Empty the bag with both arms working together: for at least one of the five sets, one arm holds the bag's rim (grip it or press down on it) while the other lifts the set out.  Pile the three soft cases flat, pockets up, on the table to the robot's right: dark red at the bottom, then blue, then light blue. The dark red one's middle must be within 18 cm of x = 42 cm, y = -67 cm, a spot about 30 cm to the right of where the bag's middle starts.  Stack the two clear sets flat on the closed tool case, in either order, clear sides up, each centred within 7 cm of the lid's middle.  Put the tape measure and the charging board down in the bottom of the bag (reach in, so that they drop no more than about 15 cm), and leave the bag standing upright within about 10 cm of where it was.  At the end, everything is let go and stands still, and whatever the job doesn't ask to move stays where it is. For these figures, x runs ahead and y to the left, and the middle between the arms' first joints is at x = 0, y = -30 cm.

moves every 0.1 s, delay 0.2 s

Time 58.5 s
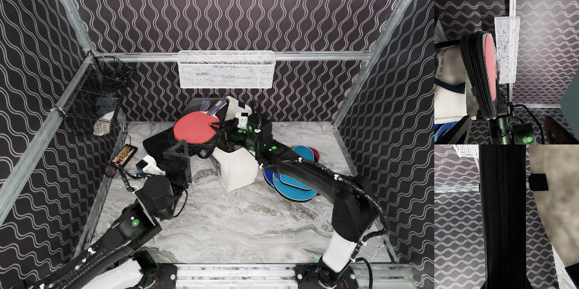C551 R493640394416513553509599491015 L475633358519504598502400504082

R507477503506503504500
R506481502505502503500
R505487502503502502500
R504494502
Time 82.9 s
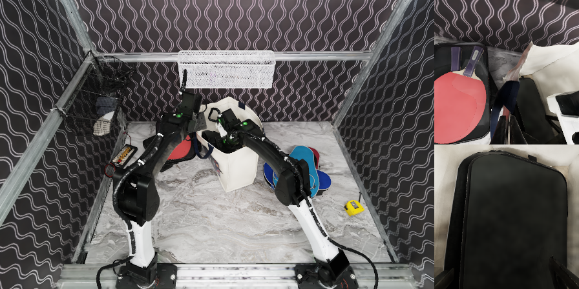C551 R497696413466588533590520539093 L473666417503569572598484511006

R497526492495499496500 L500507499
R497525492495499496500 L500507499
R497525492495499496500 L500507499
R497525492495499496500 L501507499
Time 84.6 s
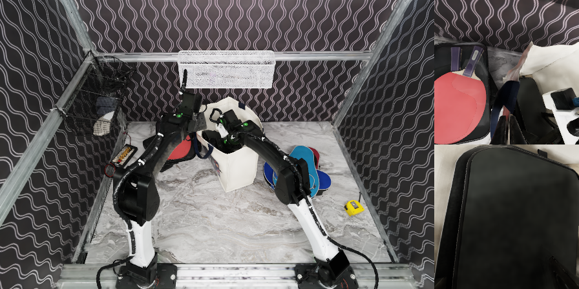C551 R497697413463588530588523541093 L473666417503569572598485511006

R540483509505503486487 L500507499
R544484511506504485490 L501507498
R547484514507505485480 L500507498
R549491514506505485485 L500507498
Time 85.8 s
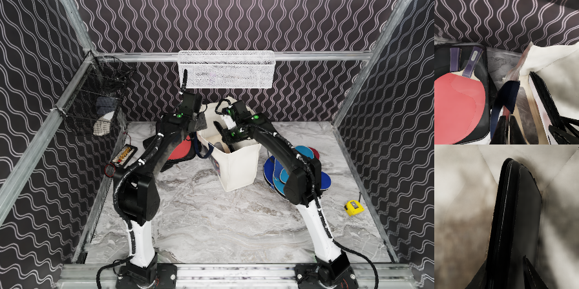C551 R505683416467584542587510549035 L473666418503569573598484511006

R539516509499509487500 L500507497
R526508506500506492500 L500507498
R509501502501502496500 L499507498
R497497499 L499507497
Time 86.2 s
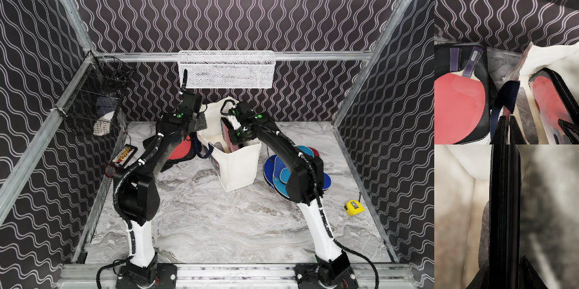C551 R515688419480588544591501541034 L473666418503569573598484511006

R493494498 L500507497
R493494499 L500507497
R493494499 L500507497
R493494499 L500507497
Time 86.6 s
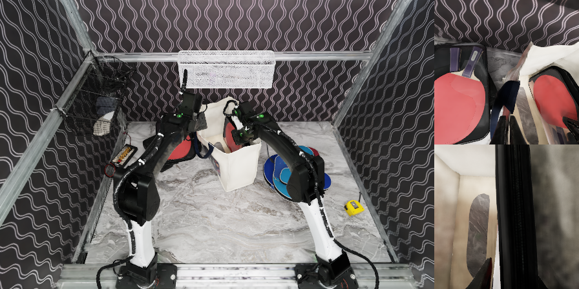C551 R518689420484588544592497539034 L473666418503569573598484511006

R494494499 L500507497
R495494500 L499507497
R497495501 L499507497
R498495501 L500507497
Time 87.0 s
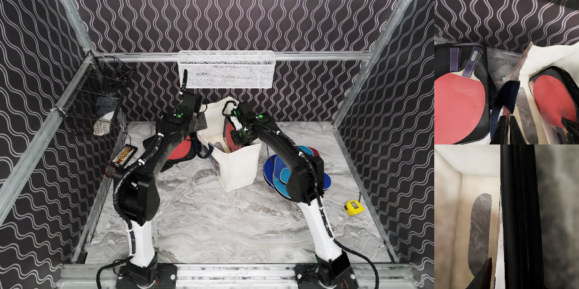C551 R517689419484588544592497540034 L473666418503569573598484511006

R499495501 L500507497497500500495
R499495501 L500507497
R500496500 L499507497
R500496500 L500507497
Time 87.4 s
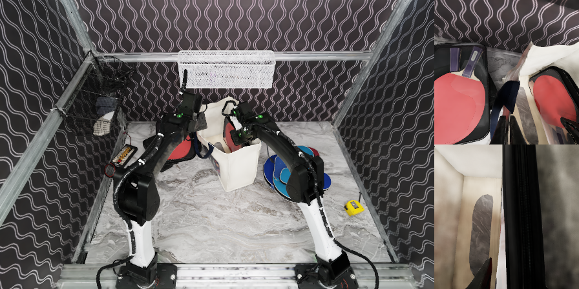C551 R517689419483588544591498540034 L473666418503569573598484511006

R501496500 L500507497497500500495
R501496500 L500507497
R501496500 L499507498
R501496500 L499507497
R501496500 L500507497
R501497500500501500494 L500507497497500500504
R501497500500501500494 L500507497497500500500
R501497500500501500488 L500507497
R501497500500500500488 L500507497497500500500
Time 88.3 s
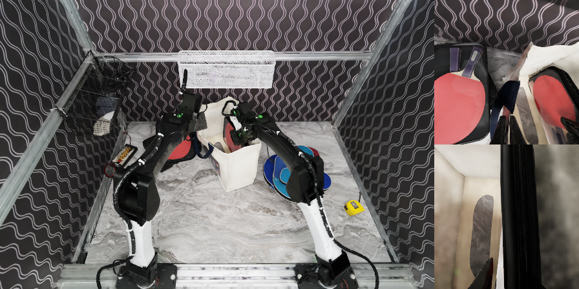C551 R516689419483588544591498540030 L473666418503569573598484511006

R500498500500500500488 L499507497
R500498500500500500489 L499507497
R500499501500500500489 L499507497
R500499501500500500490 L500507497497500500500
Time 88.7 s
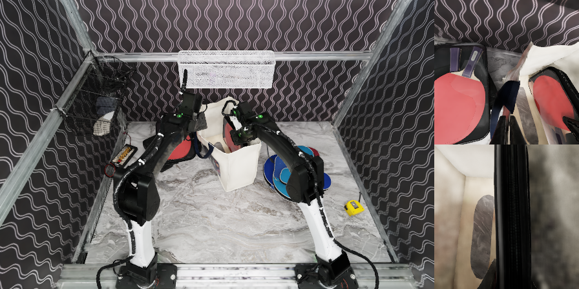C551 R516689419482588544591498541019 L473666418503569573598484511006

R493486497497502509491 L500507497497500500500
R485472493495504518494 L500507497497500500500
R480456495494504527494 L500507497497500500500
R476449497495504533504 L500507497497500500500
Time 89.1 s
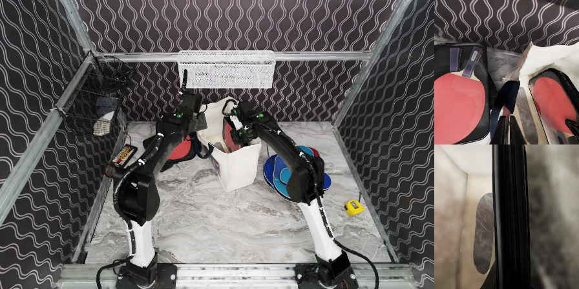C551 R516686418480589542592502540016 L473666418503569573598484511006

R482446500495504535500 L500507497497500500500
R490449502493504535500 L499507497497500500500
R499442501494505534500 L499507497497500500500
R505431501497506534500 L499507497
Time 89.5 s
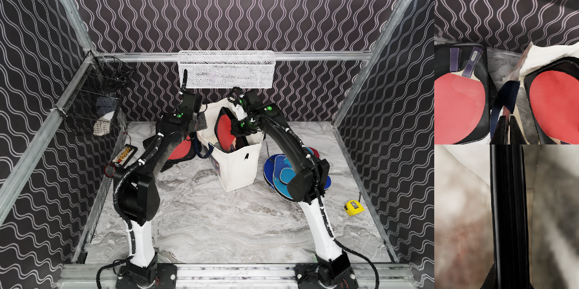C551 R512672416459583539590528534016 L473666418503569573598484511006

R509430498497506532500 L500507497497500500500
R511424496498505532500 L500507497497500500500
R516413496501504534500 L500507497497500500500
R523404496503505536500 L499507496497500500500
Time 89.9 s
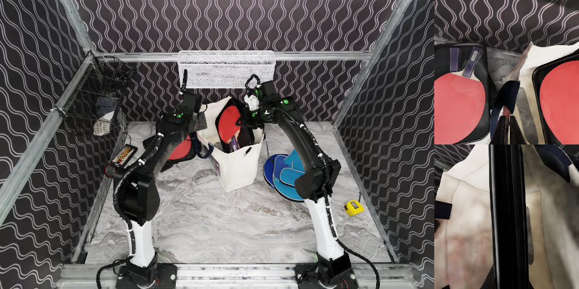C551 R518660418443573537582553522016 L473666418503569573598484511006

R530398497506505535500 L499507496497500500500
R530396497509504535500 L499507496497500500500
R521411497510501530500 L499507496497500500500
R515427496510499524500 L499507496497500500500
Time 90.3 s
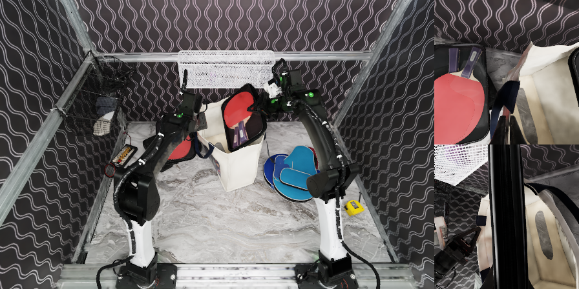C551 R530640419430557543567574510016 L474666418504569573598484510006

R504449496509497517500 L499507496497500500500
R495464496508495511500 L499507496497500500500
R491472496508494508500 L499507496497500500526
R492474497509495506500 L499507496497500500526
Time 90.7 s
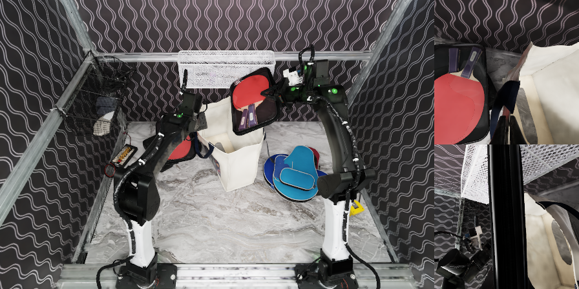C551 R539625419425543550553584507017 L474666418504568573598484510006

R493479498508495506500 L499503496497500500516
R493482500507495505500 L498487497
R494482499507496504500 L498483497
R496480499508497503500 L498484498
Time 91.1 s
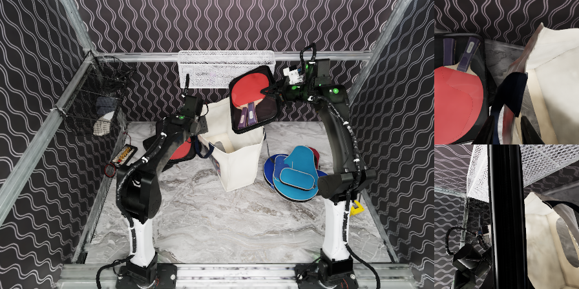C551 R538623419423540549550586509017 L474672417504572569598484511031

R497490502506498502500 L495473492501500500500
R499497503 L492463487500500501500
R500500503 L494442486506495493500
R501498500 L495427486512490484500
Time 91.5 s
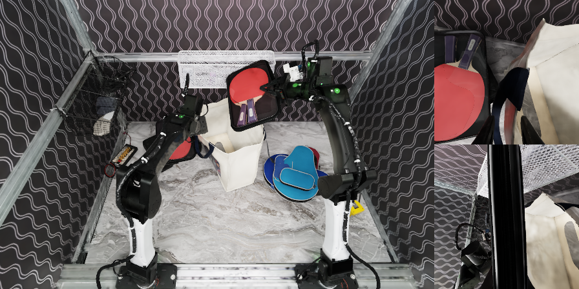C551 R537619418419535548547587515017 L474670416504574567598485511031

R501497500 L496433468516483473500
R501498499 L497441452518479464500
R501498499 L499452440519478458540
R501499499 L504454443522478455540
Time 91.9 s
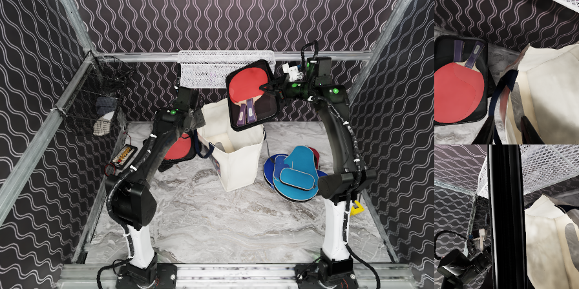C551 R537619419419534548546587516017 L472656408506570572594472519031

R490495496497504505500 L505455449525479452532
R478491494494507510500 L502457452526479452512
R460491488492511516500 L497456452528479451506
R446487486495513520500 L494453452529480450500
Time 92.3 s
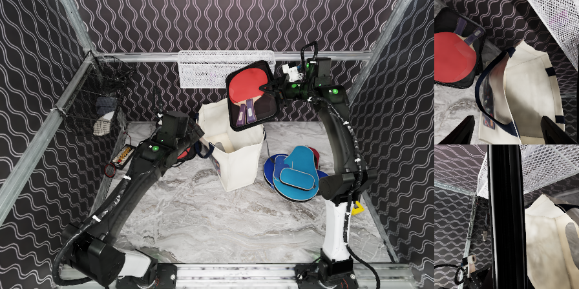C551 R536620418420534548545588513017 L473649385516554582570435529079

R440493486498515524500 L493455454528483452500
R440494491502518527500 L491459455526485455500
R445500497505520528500 L493468465521489463500
R449502501507521528500 L494476473516492471500
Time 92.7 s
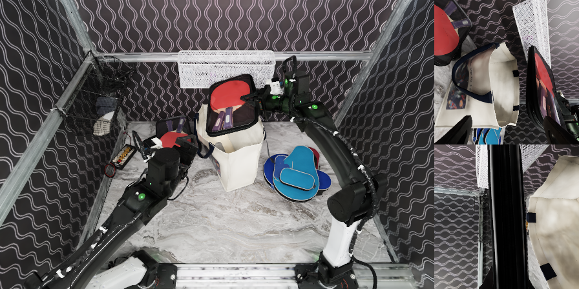C551 R517624408418529550532595499017 L475641366522526594532407518081

R460502503507519524500 L492482488511492480500
R469499503507516520500 L492485496507493487500
R488486509508513515500 L493488501505495492500
R500483514508511511500 L495492501504496495500
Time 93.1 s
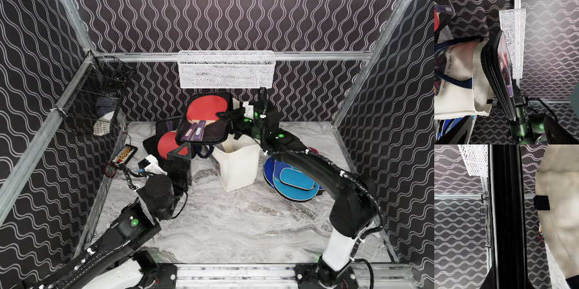C551 R498636401420517558515599493016 L476636357523508597507400506081

R505486516506509507500 L497493501503497496500
R506494515504508504500 L497494501503498496500
R505500514502506503500 L499496500502499497500
R504501513502506502500
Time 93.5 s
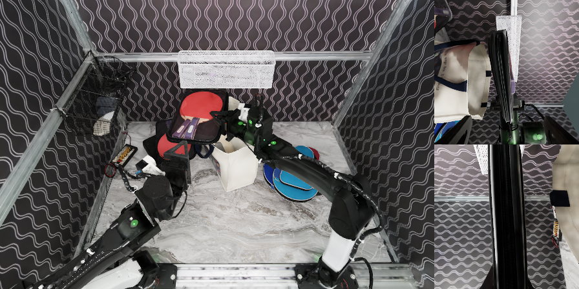C551 R494632400422506562506600497016 L474634357520505598503400504081

R503502511502505501500
R501506510501503500500
R500509507
R499509504
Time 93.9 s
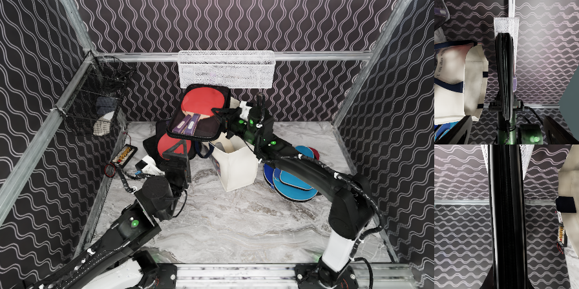C551 R496630401424502565503600500016 L474633357519503598501400503081

R499505501
R499501499
R499500498
R499500498
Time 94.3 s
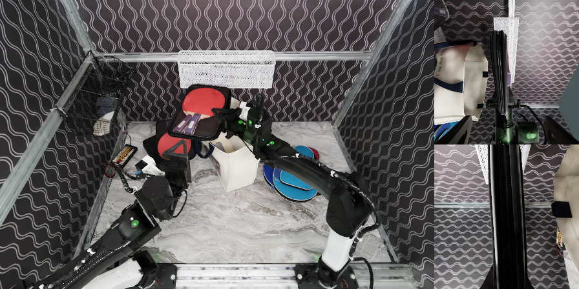C551 R496632403425503567504600499016 L474633357519503598501400503081

R499500498
hold
L506498513501501500500
L511496526502503499500
L515496540502502499500
L517493547502503499500
L517484543504503497500
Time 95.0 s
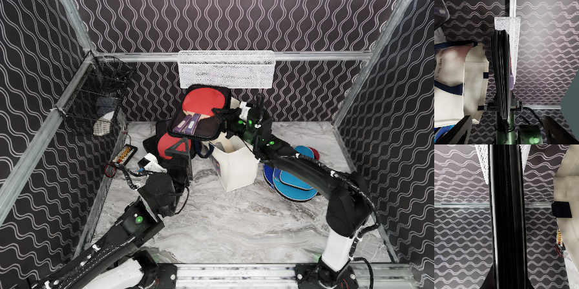C551 R496632403425503567504600500016 L475635362518505598502400504081

L514478539505503496500
L510474531507502495479
L507476528506501495478
L505480518505501496468
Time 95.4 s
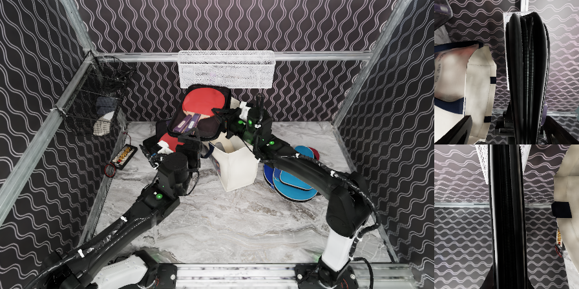C551 R496632403425503567504600500016 L481640377518510598506401509077

L502482510505501497479
L500481504505501497460
L499481504505501497460
R500498500 L499485503503501498474
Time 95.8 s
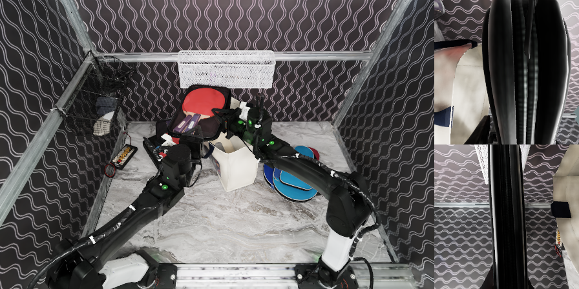C551 R496632403425504566505600499016 L483639382519508598504400507034

R500497500 L499487503503500499485
R500497499 L499488503503500500486
L498490502502500500486
L498491502
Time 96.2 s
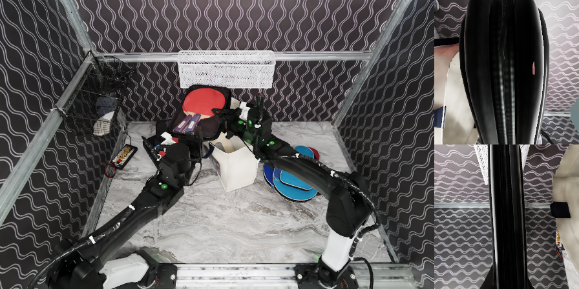C551 R496632403426503567504600499016 L483637382520506598502400506015

L498492501
L498493500
R500502499 L498494500
R500502499 L498495500
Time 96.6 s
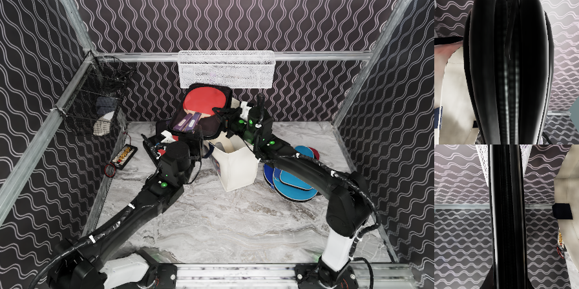C551 R496632404426502567503600500016 L483636383521506598503400506015

R499503499 L498495500
R499503499 L498495500
R499503499 L498495500
R500503499 L498495500
R499503499 L498496500
R500503499 L498496500
R500503499 L499496500
R500503499 L499496500
R499503499 L499497500
R499503499 L498497500
R499504499 L498497500
R499504500 L498497500
R499504500 L498498500
R499504500 L498498500
R499504500 L499498500
R499504500 L499498500
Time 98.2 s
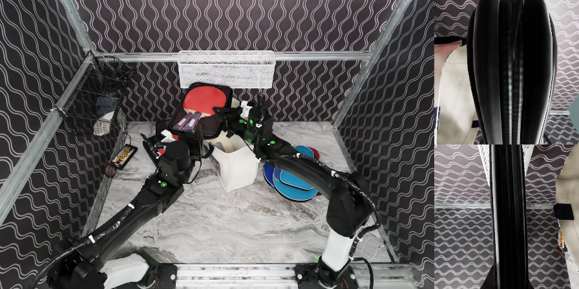C551 R497631404426502567503600500016 L483635383521506598502400506014

R499504500 L499498500
R499504500499500499535 L499498500
R499504500499500500535 L499498500
R500502501498501502521
R502499503497503504500 L506498497500503496490
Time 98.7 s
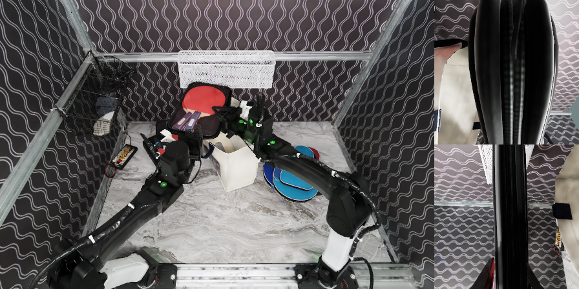C551 R496632403425504566506600502039 L482635383519506598505400505014

R502499503497503504500 L509498497500504496490
R502499503497503504500 L508498497500504496490
R514498491498502504520 L498498499500504496490
R526497479499502503520 L488498502500504496490
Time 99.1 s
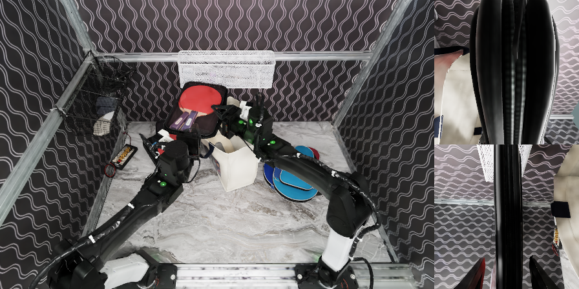C551 R496632403424504565506600501050 L480635384516506598505400505014

R543508468497502495511 L475502503501500491490
R555514466495504489500 L463506504501494486490
R568521470493506481500 L450522504500487479490
R577532476490508474500 L442535507499483475490
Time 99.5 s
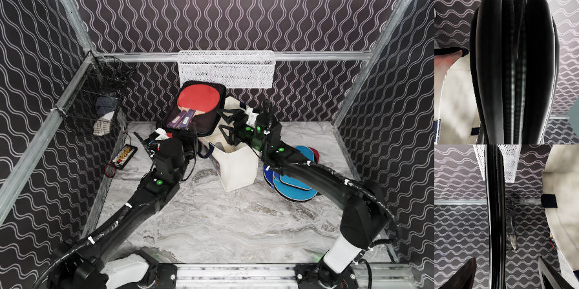C551 R503633394425507566507600497069 L476635385517505598500400505014

R579542478487509470500 L435545510500479475490
R579552477484508468500 L433548512502477476490
R577561475481508467500 L440551517504476485490
R577565475479508467500 L448557522504477494490
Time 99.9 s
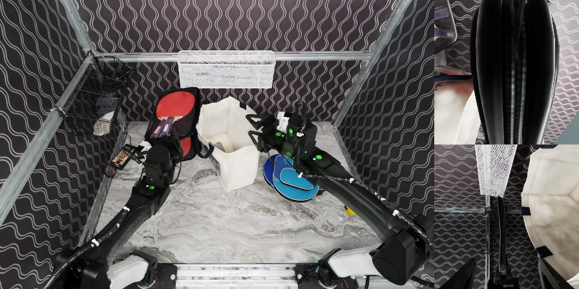C551 R528632386435522573523597492069 L458646389499506600480402506014

R576566473478508469524 L471567528500483507490
R576566472478508470524 L489571529497487516490
R576566471478508471513 L511563528497494521490
R576564472478509472500 L523554525498499522490
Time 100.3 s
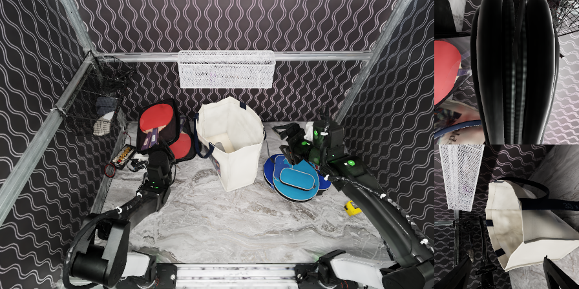C551 R552642379453547575546585475087 L444668399478511597476403505015

R576562472478509473500 L521536515501501516490
R576561472478510474500 L513522509505501509490
R576559472478510475500 L501513502506498505490
R575558472478510476500 L497517500504497503490
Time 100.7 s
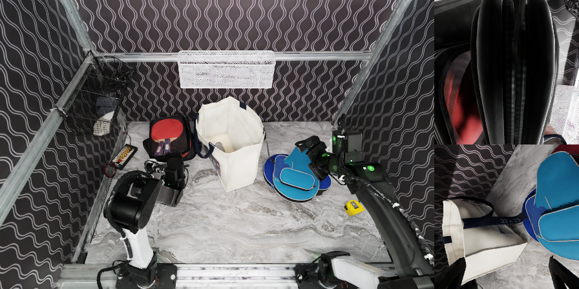C551 R576656372477568569559567455093 L451692406477516596495401516015

R576556472478510476500 L496514498502497503490
R576555472477510477500 L495509497500498502490
R576555473477511478500 L495498498490498500533
R577556473476511479500 L495490500481498497533
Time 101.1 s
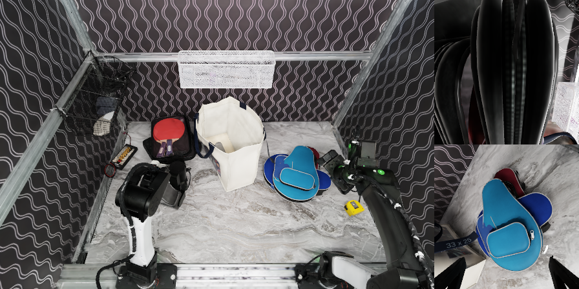C551 R599670365503581558563544436093 L452696407476511596497401511015

R573554474477511481500 L495490501472499495538
R571550476479511482500 L494504497463499494513
R557542479482509486500 L495535484456500496508
R545536480484507489500 L498561470451501498500
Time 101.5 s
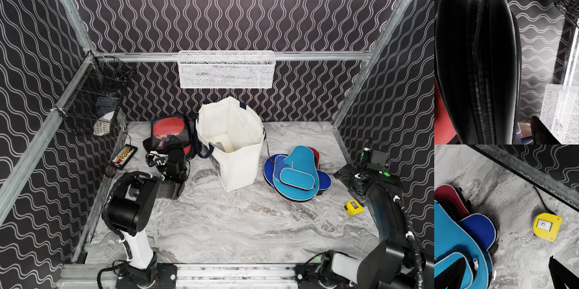C551 R621686358525589538558517420093 L452680411476514596491401512056

R527523487489504493500 L502568452458501500500
R515515491492502496500 L503558442468500501500
R508511493494500498500 L507543437477501503500
R505511493494500499500 L510537435481503505500
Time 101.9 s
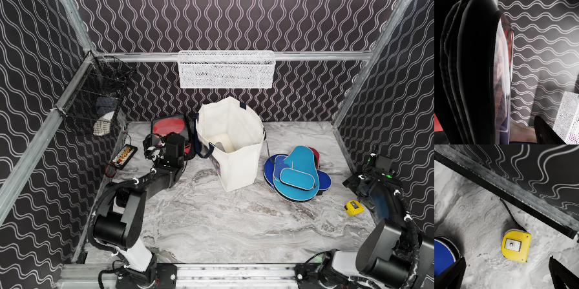C551 R633694354536590526553503415093 L453682408479540589487408538060

R504512493494501500500 L487538446480510514500
R503512492494501500500 L463542457478517523500
R502511493495501501500 L438551469476522532500
R501508494496501501500 L432557476475527537500
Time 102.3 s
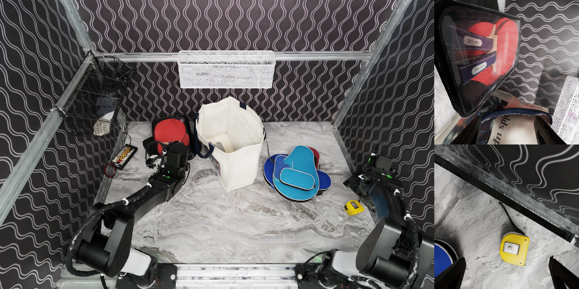C551 R635695354538589525553501415093 L456679395485542589491409541060

R501504497 L437559485477531539533
R500502498 L445558492480535540533
L452561501482537540517
L457567506481538540500
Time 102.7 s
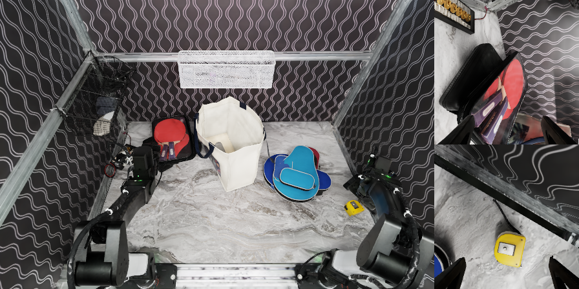C551 R635697353538590521552498415093 L428682394482543588527416547084

L464565512482539539500
L469554517485539539500
L474550519487538538500
L477553518486536536500
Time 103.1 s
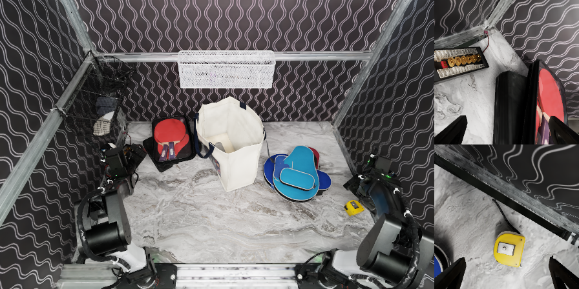C551 R635697353538590521552498415093 L406693400488546588569440541093

L482554514485532531500
L485554510484528526500
L491554503483524521500
L495555499482521517500
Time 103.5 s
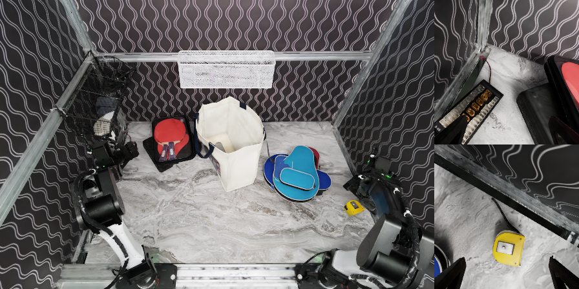C551 R635697352537591520552498415093 L392696413495543590595476517093

L497555496481517512500
L497550497483514509500
R500500500 L500500500500500500500
L500500500500500500500
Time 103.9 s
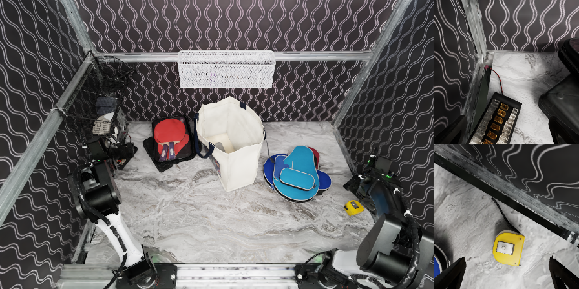C551 R635697352537591520552498415093 L386700419498545589600499503093

L506499492500498497500
L506499492
L506500491
L505503490497499497500
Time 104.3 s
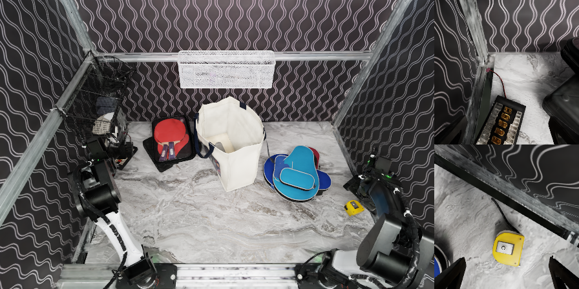C551 R635697352537591520552498415093 L385699420497543590600502502093

L506504490497499497500
L506504490496499497500
L506504490496499497500
L506505491496500497500
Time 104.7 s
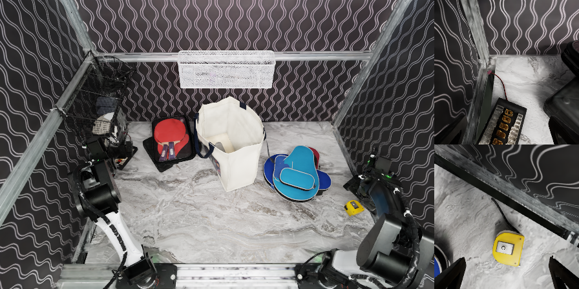C551 R635697352537591520552498415093 L385699420497542591600503502093

L505506493497500497500
L504506495497500498500
L503506497497500498500
L502507498
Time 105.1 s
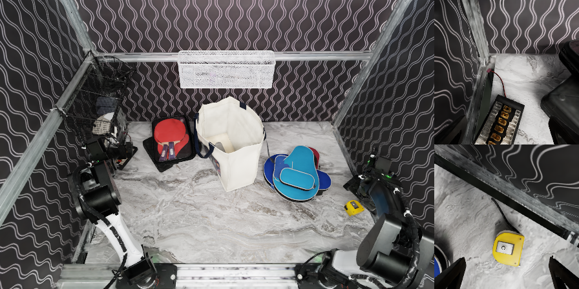C551 R635697352537591520552498415093 L386698418497543590600502503093

L502506499
L501506499
L501505499
R503516503503512499500 L502514495499502499500
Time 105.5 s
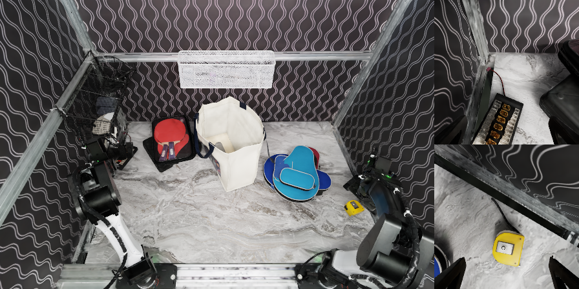C551 R635697352537591520552498415093 L386698418497543590600501503093

R506532505505524498500 L502523491499504498500
R505545504503522498500 L502534489499507498500
R503548503502515498500 L502544489498509498500
R503537502502508498500 L498548496496511499500
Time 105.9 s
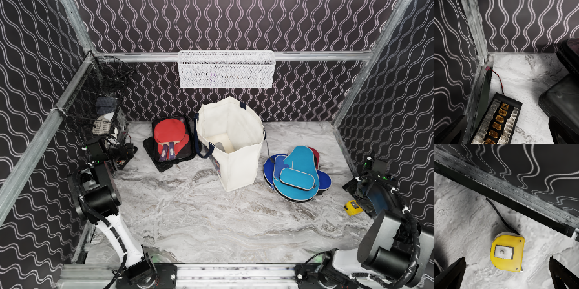C551 R636704352539591517543498410093 L387699417498543590600500502093

R504528503502505497500 L497554501493511499500
R505515506502503497500 L498550510490512499500
R505506505502502497500 L497539518488511500500
R504500505502502497500 L498535519486508500500
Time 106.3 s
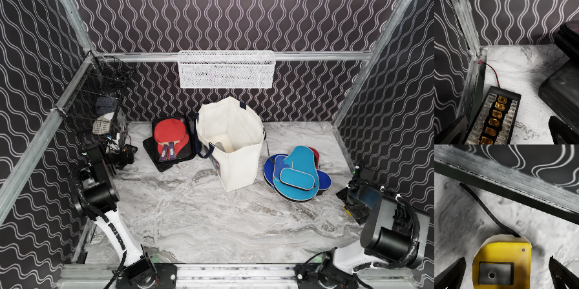C551 R635717350538592512536497407093 L387707418506544589600500494093

R503500502501502497500 L501540516482506500500
R501500500 L505551505479504498500
R501501499 L507559498477502498500
L505561490478501498500
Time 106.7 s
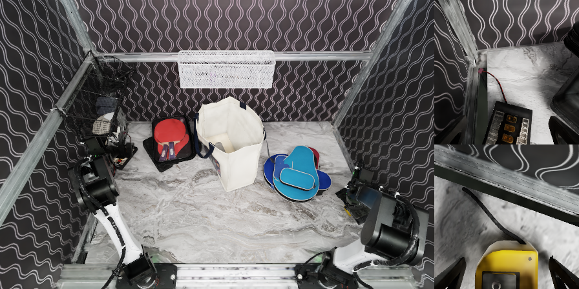C551 R636718352540591514535499406093 L384707427509549587599504487093

L502557489480500499500
L500548489485500499500
L499540490489500498500
R499501500499500501493 L500535491491501498493
